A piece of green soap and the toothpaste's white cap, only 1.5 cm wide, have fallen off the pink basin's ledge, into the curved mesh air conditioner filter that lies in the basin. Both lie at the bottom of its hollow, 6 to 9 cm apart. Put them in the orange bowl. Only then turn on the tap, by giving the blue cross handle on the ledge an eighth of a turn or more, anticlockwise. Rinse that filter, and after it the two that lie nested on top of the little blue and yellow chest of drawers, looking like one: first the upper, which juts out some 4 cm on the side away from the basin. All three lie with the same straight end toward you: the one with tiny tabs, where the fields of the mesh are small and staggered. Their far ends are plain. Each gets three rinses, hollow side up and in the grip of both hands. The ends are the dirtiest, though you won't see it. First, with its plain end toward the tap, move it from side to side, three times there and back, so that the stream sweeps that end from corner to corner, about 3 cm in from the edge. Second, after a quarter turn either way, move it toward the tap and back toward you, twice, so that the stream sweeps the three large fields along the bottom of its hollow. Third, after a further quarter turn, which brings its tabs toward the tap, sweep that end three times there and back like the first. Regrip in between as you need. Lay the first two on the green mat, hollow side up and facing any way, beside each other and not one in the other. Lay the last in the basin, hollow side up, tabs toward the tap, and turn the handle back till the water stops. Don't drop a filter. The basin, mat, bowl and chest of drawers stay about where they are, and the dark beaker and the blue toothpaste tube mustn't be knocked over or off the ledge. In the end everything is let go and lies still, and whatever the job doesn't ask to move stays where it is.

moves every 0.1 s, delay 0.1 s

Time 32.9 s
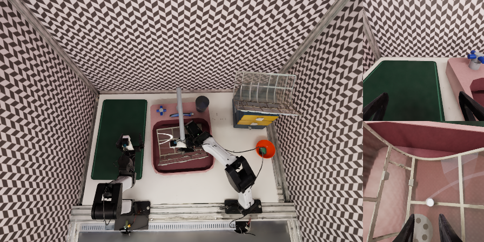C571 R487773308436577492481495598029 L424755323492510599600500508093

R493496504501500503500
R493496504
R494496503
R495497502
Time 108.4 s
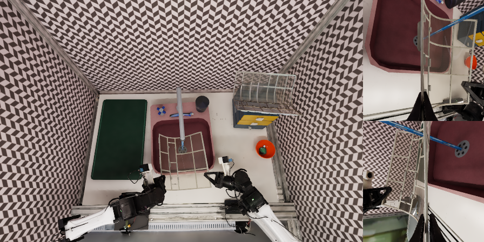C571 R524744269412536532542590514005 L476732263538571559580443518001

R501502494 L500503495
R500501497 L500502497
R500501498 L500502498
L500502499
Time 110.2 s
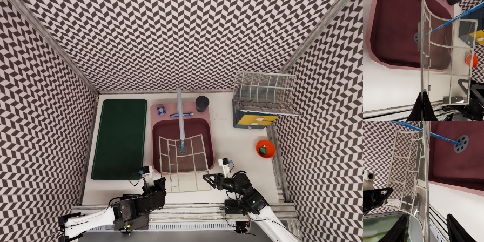C571 R525744267412537531542590512051 L476734261538572558580443518000

L499498501
R506498498 L499498501
R512495496 L499498501
R524491492 L500498501
R532487487
R524489485499497499500
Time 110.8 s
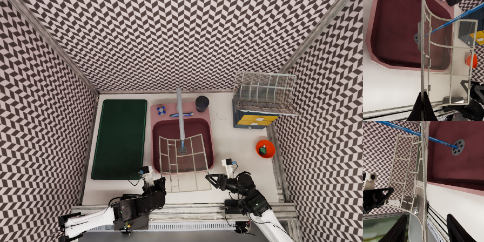C571 R530742267414536535542590512051 L476733261538571559580443518000

R516492481498493499500 L499500501500501499500
R511498478497491499500 L498500502500503499500
R508498484518485492500 L497503503501508499500
R503497487540477485500 L496508503501512499500
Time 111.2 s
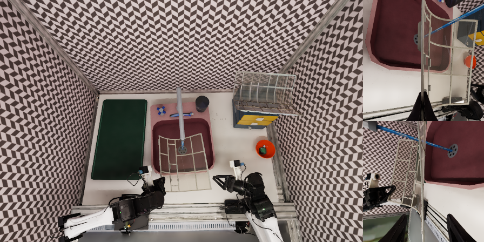C571 R537740266415537536544589513051 L475732262539570560579441518000

R497497487558469479500 L496513503501518500500
R498497491567467476500 L498514503501523500500
R498496494572467475500 L502512503502526499500
R499495495574467475500 L506511502503530498500
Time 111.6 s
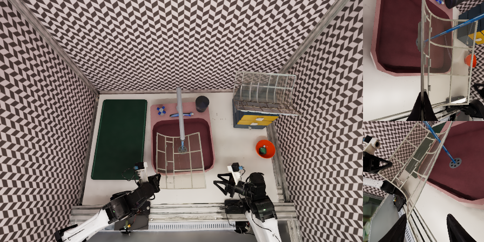C571 R537739264414537534550559563051 L469735266543569558580441512000

R499495496575467475500 L510510501503533498500
R499495496575467475500 L512509501504534497500
R498495496575467474500 L514506500504535495500
R498496496575467474500 L515507501504535494500
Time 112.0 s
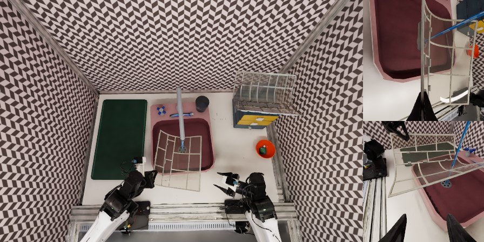C571 R536738263413536534531488594051 L466739270551569551581442497000

R500496496557474479500 L515507501505535494500
R502497497538482482500 L515506502506534493500
R503496497525487482500 L515504502506534492500
R504497498518490480500 L514503503506532491500
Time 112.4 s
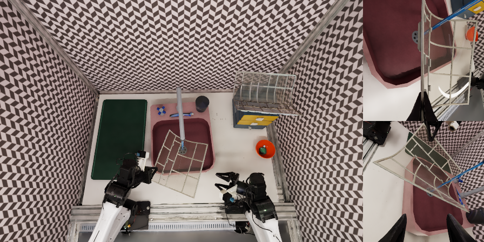C571 R536737261413537533502435576051 L465743273562569538578442479000

R505500498515491478500 L514501504507531491500
R507502498514493477500 L514496505508530490500
R509504499513494476500 L514491505509530489500
R511504499513494476500 L513491506508529489500
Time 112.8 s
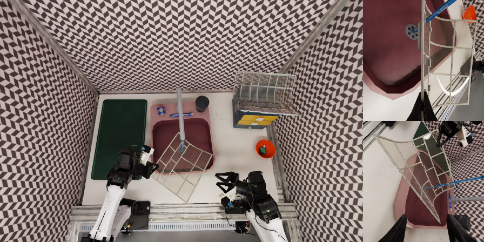C571 R536734261418547533480423561051 L466749277569568522571441461000

R513504500513495476500 L513494505506528489500
R514504500512496476500 L513495503505526489500
R512505500508497482500 L512493498503520489500
R510507502507498483500 L511491497502517489500
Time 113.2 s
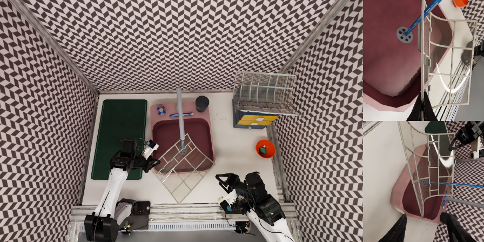C571 R537733260427558535460421546051 L468751282574567509558443442000

R508509503506499483500 L511490497501515489500
R506507501505498486500 L510491498499513489500
R504506503503500490500 L509491495498510490500
R503507505501502494500 L509490493497507490500
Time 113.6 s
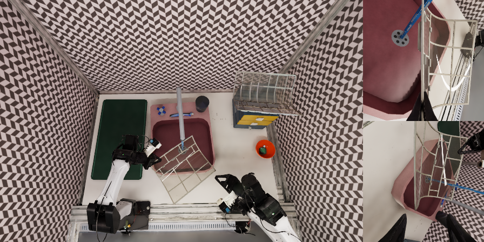C571 R538735260433565537447424537051 L469752285575566502550445433000

R500508505500502496500 L508488492497505490500
R497509504499501497500 L508490493496504490500
R497508504 L508490493495504490500
R499509503497502498500 L508490494495503490500
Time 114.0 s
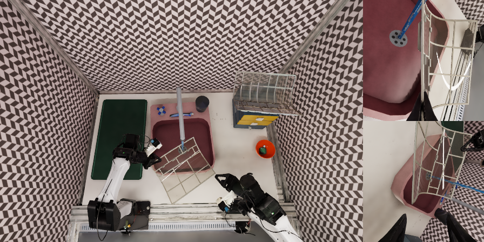C571 R538735261436566540444425535051 L469752285576565500546446430000

R500508502497502499500 L508490493495502490500
R500508500497502499500 L508489493495501491500
R500507500497502499500 L508490493495501491500
R500507499496501499500 L508490493495501491500
